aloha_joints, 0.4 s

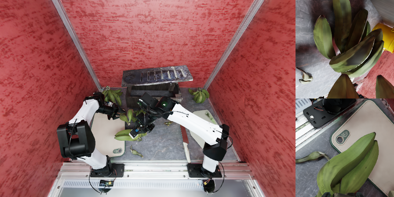R joints 57 110 116 -71 -32 -79, 162 114 260, -25 58 -77, 63 70 33, 22. L joints 11 97 75 -67 49 -23, 322 235 164, 15 -73 -67, 48 -54 70, 34. Camera -51 59 797, 63 -1 -77, 0 -100 1
[0.189, 1.687, 1.308, -1.166, 0.847, -0.403, 0.37, 0.996, 1.918, 2.031, -1.240, -0.566, -1.383, 0.24]

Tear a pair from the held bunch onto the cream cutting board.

[0.214, 1.712, 1.359, -1.064, 0.695, -0.380, 0.26, 0.858, 1.638, 1.620, -1.047, -0.682, -1.403, 0.12]
